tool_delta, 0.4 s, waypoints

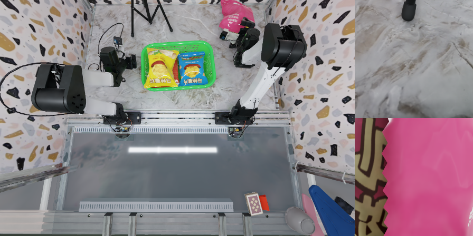R 347 619 620, 7 18 98, 9 -98 18, 94. L -283 639 471, 4 50 87, 99 7 -9, 87. Camera 693, 0 98 18, 100 0 0

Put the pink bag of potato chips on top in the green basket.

R499491509501505499501 L500500500500500500499
